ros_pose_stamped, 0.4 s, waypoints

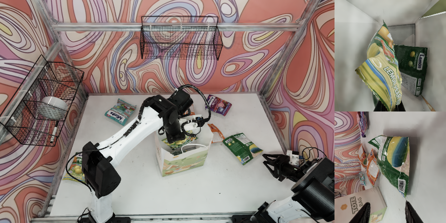R 246 -395 81, 73 48 -48, -40 -26 -88, 40. L 288 10 221, 17 -24 -96, -97 -19 -13, 11. Camera -124 60 880, 64 -1 -77, -2 -100 0
right_pose: {position: {x: 0.2464, y: -0.3947, z: 0.0806}, orientation: {x: -0.756, y: 0.410, z: -0.241, w: 0.450}}
right_gripper: {position: 0.0399}
left_pose: {position: {x: 0.2877, y: 0.0098, z: 0.2207}, orientation: {x: 0.759, y: -0.634, z: 0.144, w: 0.036}}
left_gripper: {position: 0.0109}

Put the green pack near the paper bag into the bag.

right_pose: {position: {x: 0.2463, y: -0.3949, z: 0.0804}, orientation: {x: -0.757, y: 0.408, z: -0.240, w: 0.449}}
right_gripper: {position: 0.0398}
left_pose: {position: {x: 0.2877, y: 0.0116, z: 0.2149}, orientation: {x: 0.764, y: -0.630, z: 0.133, w: 0.034}}
left_gripper: {position: 0.0081}
